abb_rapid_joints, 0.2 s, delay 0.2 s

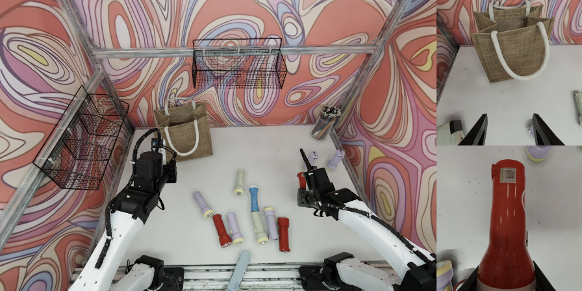R joints 16 65 40 -39 12 21, 261 -265 104, 47 -7 -88, -13 -99 1, 49. L joints -14 56 55 -31 -13 -7, 321 260 274, 85 1 -53, 0 -100 -1, 52. Camera -94 65 882, 63 1 -78, -1 -100 -2
T_ROB_R: MoveAbsJ [16.2,65.0,40.3,-39.1,11.7,20.6], vmax, fine, tool0;
T_ROB_R: g_MoveTo 48.5;
T_ROB_L: MoveAbsJ [-14.3,56.2,55.4,-31.4,-12.7,-6.6], vmax, fine, tool0;
T_ROB_L: g_MoveTo 51.8;

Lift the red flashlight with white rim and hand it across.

T_ROB_R: MoveAbsJ [16.1,64.0,42.4,-40.7,11.5,20.4], vmax, fine, tool0;
T_ROB_R: g_MoveTo 5.7;
T_ROB_L: MoveAbsJ [-13.5,54.6,54.2,-31.5,-11.2,-5.6], vmax, fine, tool0;
T_ROB_L: g_MoveTo 52.2;
